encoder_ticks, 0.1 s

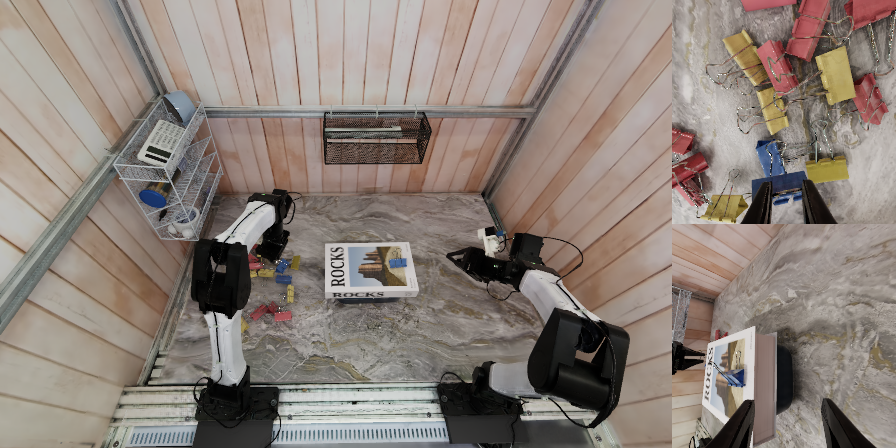R joints -21 79 45 -23 -49 11, 334 -296 151, 61 58 -54, 0 -68 -73, 47. L joints -11 118 98 -71 -7 -82, 389 249 96, 1 13 -99, 94 -33 -3, 20. Camera -122 61 883, 63 -1 -78, -2 -100 0
1811,2943,2565,1784,1488,2170,47,1921,3389,3167,1239,1964,1113,20

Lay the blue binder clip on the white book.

1811,2943,2565,1784,1488,2170,47,1915,3367,3181,1217,1962,1104,0
